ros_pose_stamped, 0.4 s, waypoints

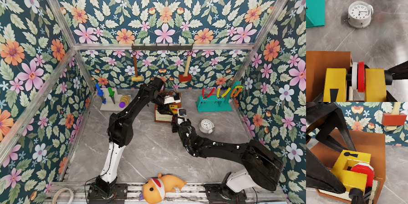R 354 -71 177, 96 16 -25, 17 -99 0, 0. L 409 -42 179, -4 -70 -71, -100 8 -2, 62. Camera -119 66 889, 64 1 -77, 0 -100 -1
right_pose: {position: {x: 0.3537, y: -0.0706, z: 0.1766}, orientation: {x: -0.787, y: -0.066, z: -0.611, w: 0.051}}
right_gripper: {position: 0.0000}
left_pose: {position: {x: 0.4092, y: -0.0420, z: 0.1788}, orientation: {x: 0.624, y: -0.682, z: 0.267, w: 0.273}}
left_gripper: {position: 0.0619}

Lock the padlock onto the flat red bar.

right_pose: {position: {x: 0.3277, y: -0.0687, z: 0.1766}, orientation: {x: -0.790, y: -0.069, z: -0.607, w: 0.053}}
left_pose: {position: {x: 0.4072, y: -0.0440, z: 0.1788}, orientation: {x: 0.622, y: -0.686, z: 0.260, w: 0.275}}
left_gripper: {position: 0.0208}
